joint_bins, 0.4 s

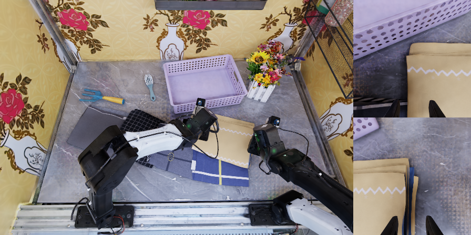R joints 23 57 24 -22 21 35, 252 -269 70, 64 -14 -76, -31 -95 -9, 34. L joints -53 109 69 -14 -18 -31, 323 -43 74, 59 -26 -76, -31 -95 9, 35. Camera -86 44 839, 51 0 -86, -1 -100 -1

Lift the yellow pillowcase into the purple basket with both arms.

121 162 111 179 124 123 94 130 150 125 152 130 130 95
